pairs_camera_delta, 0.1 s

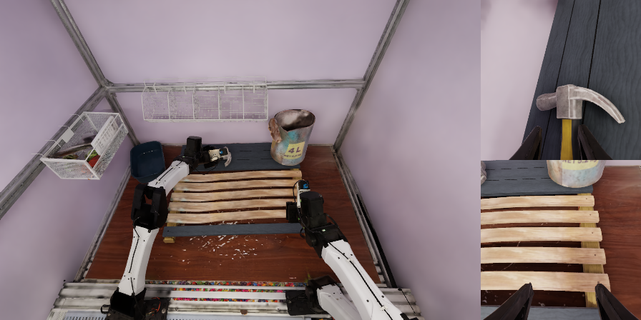R 219 171 801, 0 -16 99, 100 -3 -1, 59. L -108 -26 1057, 59 -13 80, 24 97 -2, 35. Camera 878, -2 -65 -76

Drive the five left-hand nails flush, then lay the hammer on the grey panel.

R: position x=+0 y=+0 z=+0 rotation rx=-0.1 ry=+0.0 rz=+0.1 grip=+1 | L: position x=-4 y=+9 z=+3 rotation rx=-1.9 ry=-1.3 rz=+0.5 grip=+7
